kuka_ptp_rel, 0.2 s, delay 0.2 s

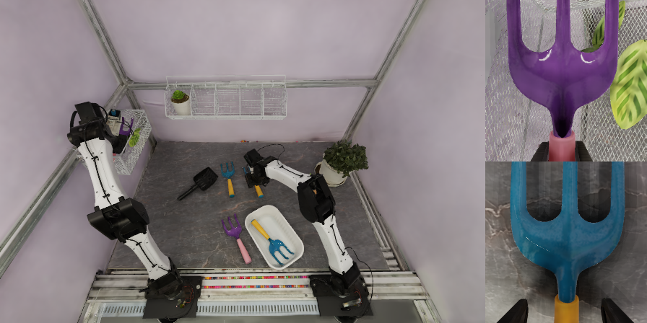R joints 34 136 111 -47 6 15, 453 -17 21, 32 10 -94, 31 -95 1, 58. L joints 27 112 134 -71 -3 29, 423 533 328, 56 35 -75, 9 -93 -36, 20. Camera -112 50 868, 64 0 -77, -1 -100 0

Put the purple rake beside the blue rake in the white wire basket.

R: PTP_REL {A1 0.02, A2 -0.05, A3 0.04, A4 -0.02, A5 0.01, A6 0.02}
R: GRIP(59.4)
L: PTP_REL {A1 -0.15, A2 0.20, A3 0.26, A4 -0.10, A5 -0.46, A6 -0.09}
L: GRIP(0.0)
